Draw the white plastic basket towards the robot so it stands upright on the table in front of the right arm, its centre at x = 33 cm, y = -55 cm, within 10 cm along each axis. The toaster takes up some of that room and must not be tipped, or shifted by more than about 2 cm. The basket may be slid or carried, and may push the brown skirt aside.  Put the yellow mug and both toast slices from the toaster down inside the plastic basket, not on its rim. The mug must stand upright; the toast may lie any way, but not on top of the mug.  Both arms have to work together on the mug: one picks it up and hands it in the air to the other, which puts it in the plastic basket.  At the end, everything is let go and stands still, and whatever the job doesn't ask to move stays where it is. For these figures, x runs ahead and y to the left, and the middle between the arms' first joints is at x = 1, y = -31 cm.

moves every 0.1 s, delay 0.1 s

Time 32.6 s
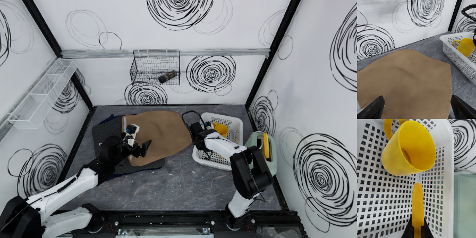C550 R556699368563565543575435489005 L456672361547533582587500450090

R507518499506504494495
R506514500505503495495
R505508500504502495495
R505502498503502495495
R504502496502501496495
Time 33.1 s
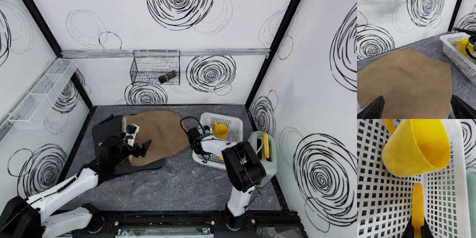C550 R556705369565561545573434484005 L456672361547533582587500450090

R504502495501501496495
R504502495500501496495
R504502495499501496495
R504501495499501497495
R504501495499501497495
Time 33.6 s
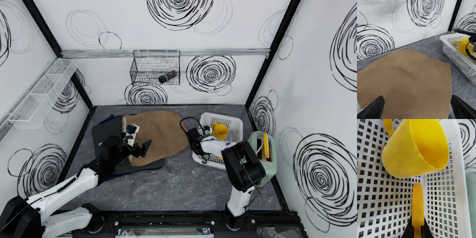C550 R557705369566560546572433483006 L456672361547533582587500450090

R503501496
R502501497
hold
hold
hold
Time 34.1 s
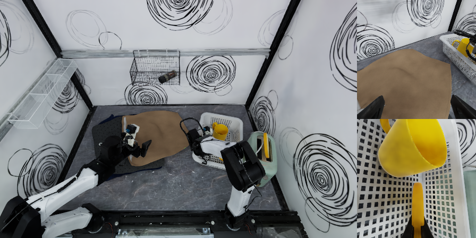C550 R557705368567558545571432482006 L456672361547533582587500450090

R499499500499500500537
R498498501500500501537
R495495502500500501526
R492492504
R485482507
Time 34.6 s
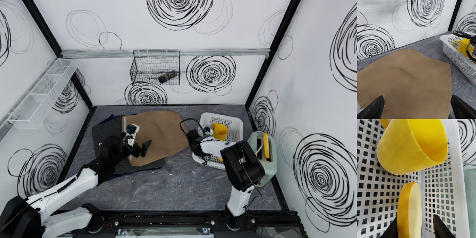C550 R557705367568559544570431484041 L456672361547533582587500450090

R480473510
R491457506503501505500
R507447498503503508500
R526438489503504512500
R535427487505505515500
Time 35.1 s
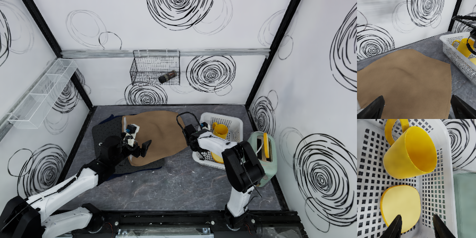C550 R556693368566561544573434481041 L456672361547533582587500450090

R538424487506503516500
R536428486504501516500
R538439484502499514500
R541445482501498513500
R546458480500496510500
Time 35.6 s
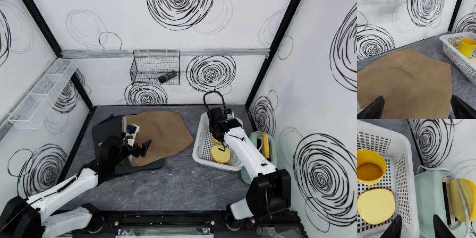C550 R575667363559568542580450467041 L456672361547533582587500450090

R548466479500495508500
R547478482500492505500
R545485487501491504500
R533496499503489502500
R523507509504489501500
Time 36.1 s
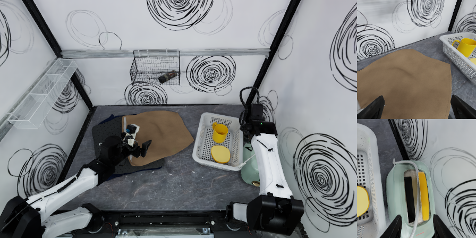C550 R598661352557574536582455464041 L456672361547533582587500450090

R514512518505489500500
R511510523507490500500
R511505523508493499500
R511504522508494499500
R507498519508495499500
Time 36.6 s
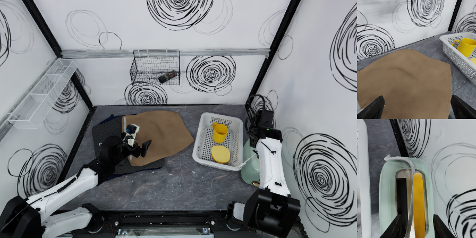C550 R603671354553576538585456470041 L456672361547533582587500450090

R504493516508495499500
R502488514507495499500
R501489512507496499500
R501489510506496499500
R501489509506497499500
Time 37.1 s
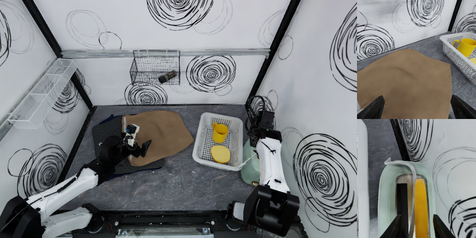C550 R604671357552575540585456471041 L456672361547533582587500450090

R501491508505497499500
R500492505504498499500
R500493503503499499500
R500494501
R500495499
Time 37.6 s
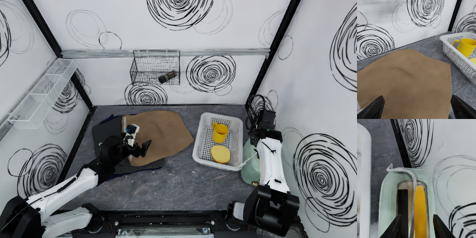C550 R604670359552573544586457472041 L456672361547533582587500450090

R500496499
R500497499
hold
hold
hold
R500500500500500500460
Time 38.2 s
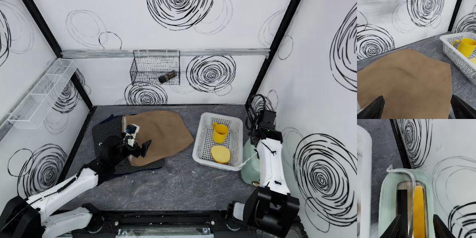C550 R604669358552573545585457471041 L456672361547533582587500450090

R500500500500500500460
R500500500500500500480
R498501501500500501495
R498501501
hold
R498497500
R497492501
R494478502
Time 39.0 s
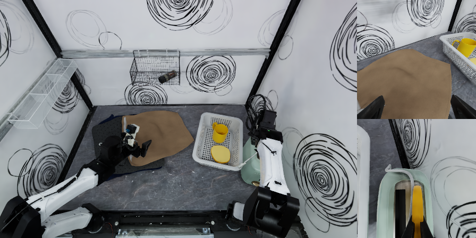C550 R604668358553572545585456471005 L456672361547533582587500450090

R490467503
R487458504
R486457502496501500496
R482460500494502500496
R478463500493502500496
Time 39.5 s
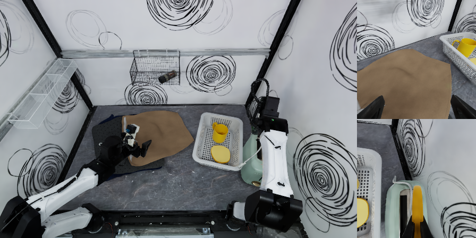C550 R599647363551569551586459470005 L456672361547533582587500450090

R460484504494500500496
R446503509495499499496
R438530508495497498496
R442543509497499497496
R456558505498501495496
